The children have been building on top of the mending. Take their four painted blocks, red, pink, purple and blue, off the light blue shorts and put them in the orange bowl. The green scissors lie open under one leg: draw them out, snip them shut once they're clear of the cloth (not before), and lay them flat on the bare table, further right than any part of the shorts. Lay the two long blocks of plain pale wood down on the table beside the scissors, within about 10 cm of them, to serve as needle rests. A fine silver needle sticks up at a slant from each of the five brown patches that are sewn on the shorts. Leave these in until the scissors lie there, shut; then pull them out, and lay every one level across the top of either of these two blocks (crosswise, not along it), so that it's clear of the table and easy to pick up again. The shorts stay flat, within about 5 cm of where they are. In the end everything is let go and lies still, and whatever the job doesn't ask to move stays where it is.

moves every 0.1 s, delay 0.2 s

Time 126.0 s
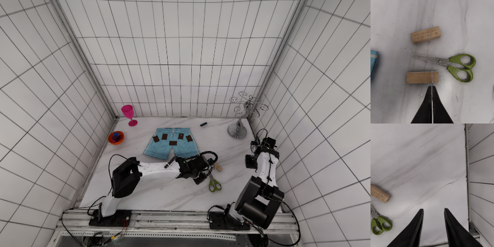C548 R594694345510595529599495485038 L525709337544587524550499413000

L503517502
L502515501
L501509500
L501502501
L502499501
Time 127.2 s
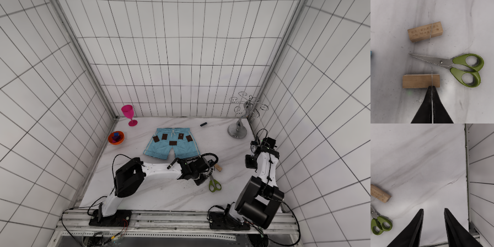C548 R594694345510595529599495485038 L525713337543587525550500414001

hold
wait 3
L500488500
L499476500
L491471508502496499507
L483467517503491498507
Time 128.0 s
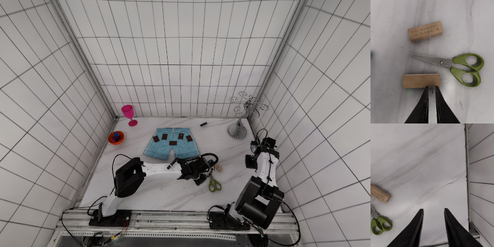C548 R594694345510595529599495485038 L525713337542587525550500414010

L473472525505486497505
L465477532507482496500
L461484538508479496500
L463486540508478495500
L467484539509478494500
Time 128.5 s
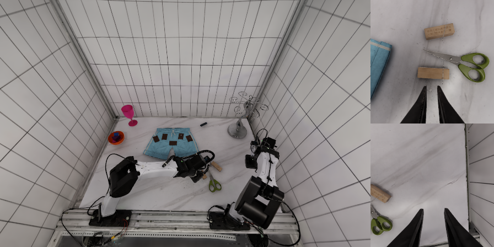C548 R594694345510595529599495485038 L518709342538587532559504419017

L468481539510478493500
L468480539511478493500
L467480540511478493500
L466481540511478493500
L465481539511478493500
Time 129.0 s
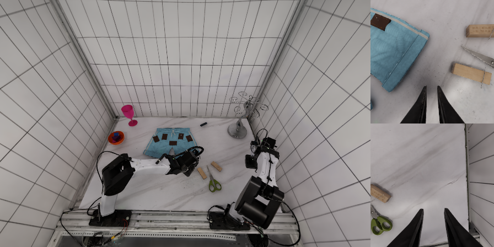C548 R594694345510595529599495485038 L503711355528583548578509438017

L465481539511478493500
L465481538511478493500
L464481538511477493500
L463481538511477493500
L462481537512477494500
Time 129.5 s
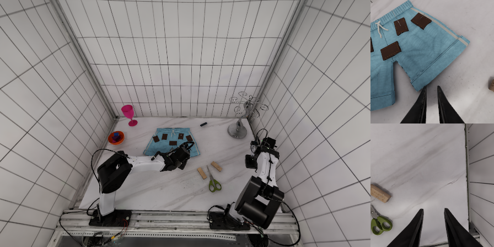C548 R594694345510595529599495485038 L491711367518578560590512457017

L462482537512478494500
L462483536512478494500
L461484536511478495500
L461486536511478495500
L460490535510478496500
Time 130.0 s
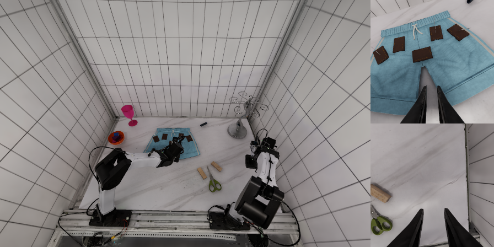C548 R594694345510595529599495485038 L478710379505571570598511482017

L460494534510478497500
L459497533509477497500
L460497534509477497500
L462493535510477497500
L473489527509483497500
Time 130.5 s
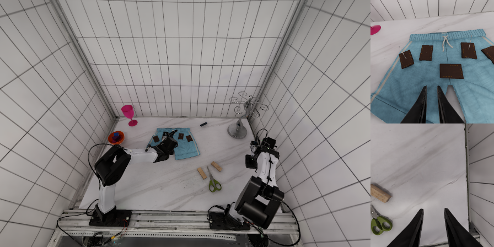C548 R594694345510595529599495485038 L463709391489565575599509508017

L475489524509485497500
L476491522508486498500
L475493523508486498500
L480493518506488499500
L482493515506489499500
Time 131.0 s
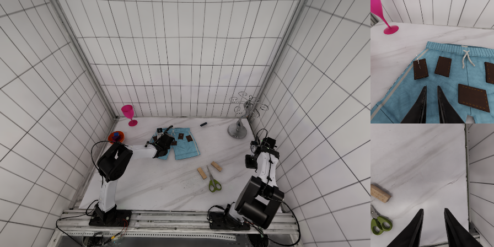C548 R594694345510595529599495485038 L454709400476560577596505526017

L485492514506491499500
L483494513505491499500
L483495512504491500500
L484494512504491500500
L486493511504492500500
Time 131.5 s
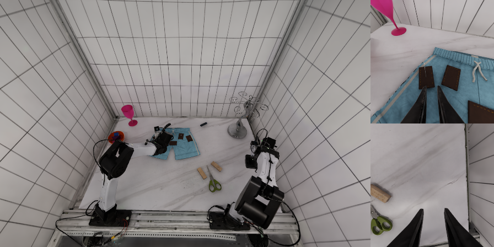C548 R594694345510595529599495485038 L449709404469557576593502536017

L485495509503492500500
L484496509503492500500
L487497507502494501500
L489497504502495501500
L491496503501496501500
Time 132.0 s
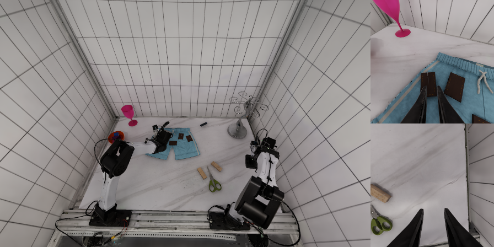C548 R594694345510595529599495485038 L447708407466555576591500540017

L492496503501496501500
L492496503501496501500
L492496503501497501500
L492498502501497501500
L494499500
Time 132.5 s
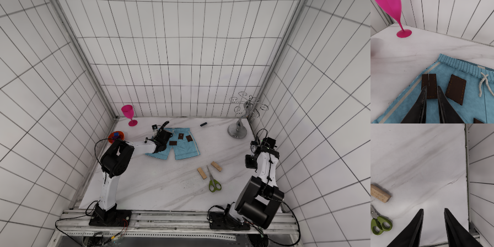C548 R594694345510595529599495485038 L446708408465555576591499542017

L497499500
L500500499
hold
hold
hold
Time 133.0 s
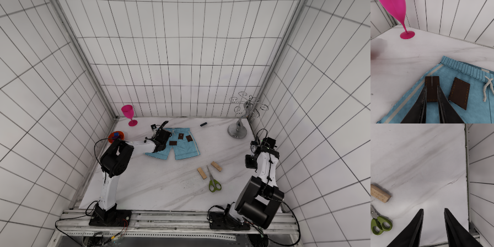C548 R594694345510595529599495485038 L444707408463554576590500544017

L499503505
L497506510
L495508514
L494508517
L497505516
L500503514500503499500
L503502511500504499495
L504502509500504498495
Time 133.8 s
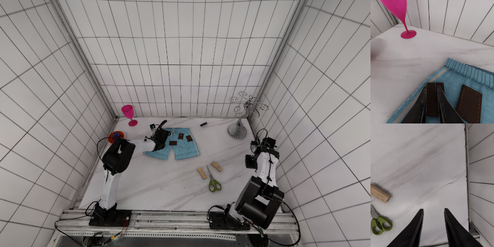C548 R594694345510595529599495485038 L440711412460554574588502547017

L505501507501504498493
L505501506501503498500
L505500505501503498500
L505501504500503499500
L504500504500503499500
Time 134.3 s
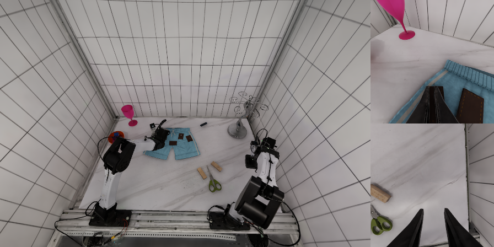C548 R594694345510595529599495485038 L440711414461554575589501546008

L504500503500503499500
L504500503500502499492
L503500502500501499492
L502500502
hold
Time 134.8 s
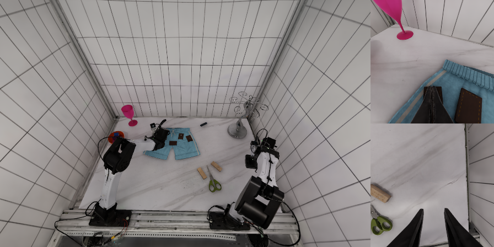C548 R594694345510595529599495485038 L441711414462554575590501544000

hold
L499497504
L496494508
L494490511
L492488512
